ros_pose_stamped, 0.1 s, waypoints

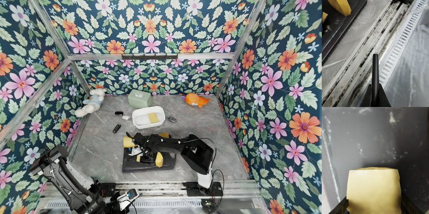R 172 45 36, 1 27 -96, 100 -4 -1, 68. L -58 85 92, 32 -57 -76, -87 -50 1, 9. Camera -112 -63 889, 63 0 -78, -1 -100 -1
right_pose: {position: {x: 0.1720, y: 0.0452, z: 0.0360}, orientation: {x: -0.716, y: -0.684, z: -0.097, w: 0.097}}
right_gripper: {position: 0.0677}
left_pose: {position: {x: -0.0584, y: 0.0850, z: 0.0919}, orientation: {x: 0.812, y: -0.467, z: 0.301, w: 0.178}}
left_gripper: {position: 0.0092}

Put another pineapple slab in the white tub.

right_pose: {position: {x: 0.1724, y: 0.0461, z: 0.0958}, orientation: {x: -0.771, y: -0.618, z: -0.118, w: 0.095}}
right_gripper: {position: 0.0648}
left_pose: {position: {x: -0.0584, y: 0.0852, z: 0.0913}, orientation: {x: 0.813, y: -0.465, z: 0.303, w: 0.177}}
left_gripper: {position: 0.0005}
